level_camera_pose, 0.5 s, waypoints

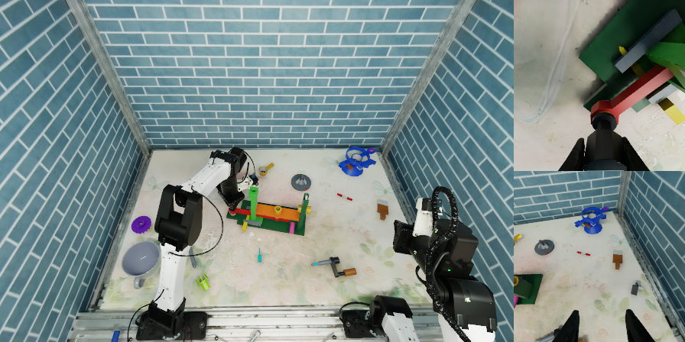R 401 611 319, 16 52 84, 98 -1 -19, 42. L -90 823 520, 0 100 1, 57 1 -82, 34. Camera 903, 1 77 64, 100 -1 0
R600653330516552584598499481042 L477706380500600501557501418034

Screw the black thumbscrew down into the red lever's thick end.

L477706380501600501564500423044
